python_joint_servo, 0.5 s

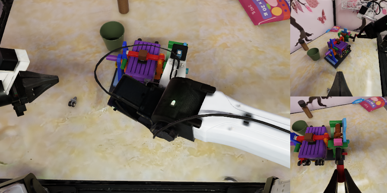R joints 64 95 83 -64 42 71, 251 -44 192, 68 -15 -72, -22 -98 0, 14. L joints 21 66 51 -56 72 69, 250 230 233, 44 -84 -30, -89 -47 0, 0. Camera -2 12 712, 41 1 -91, 1 -100 -1
right.servo_j([1.111, 1.666, 1.447, -1.121, 0.737, 1.247])
right.gripper.move(0.014)
left.servo_j([0.360, 1.148, 0.898, -0.970, 1.252, 1.199])
left.gripper.move(0.000)

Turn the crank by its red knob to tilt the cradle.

right.servo_j([1.125, 1.716, 1.490, -1.114, 0.744, 1.250])
right.gripper.move(0.011)
